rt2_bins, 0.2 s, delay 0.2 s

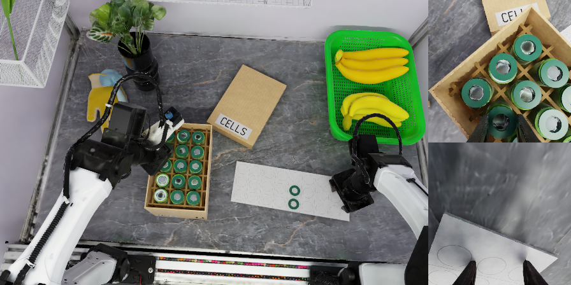R 217 -297 18, -9 1 -100, -91 -41 8, 49. L 286 186 169, 37 -34 -86, -68 -74 0, 30. Camera 43 53 901, 34 2 -94, 6 -100 0

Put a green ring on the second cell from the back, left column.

0 128 128 128 128 128 128 116 128 128 128 128 128 128 185
